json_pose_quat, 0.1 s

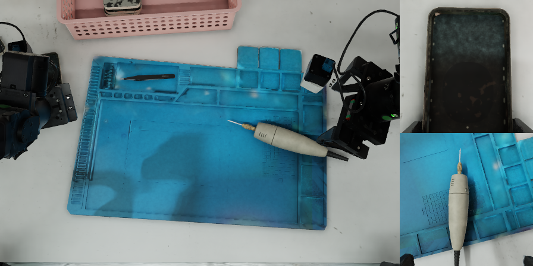R 270 -214 142, 15 46 -88, 94 -35 -2, 86. L 340 276 15, 49 11 -86, 22 -98 0, 70. Camera -5 -6 859, 32 0 -95, 0 -100 0
{"right": {"position": [0.270, -0.214, 0.142], "rotation": [0.150, -0.797, -0.549, -0.199], "gripper": 0.086}, "left": {"position": [0.340, 0.276, 0.015], "rotation": [0.030, -0.959, -0.105, -0.261], "gripper": 0.070}}

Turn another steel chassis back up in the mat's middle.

{"right": {"position": [0.273, -0.207, 0.154], "rotation": [0.183, -0.799, -0.528, -0.224], "gripper": 0.087}, "left": {"position": [0.336, 0.275, 0.047], "rotation": [0.028, -0.962, -0.104, -0.253], "gripper": 0.030}}
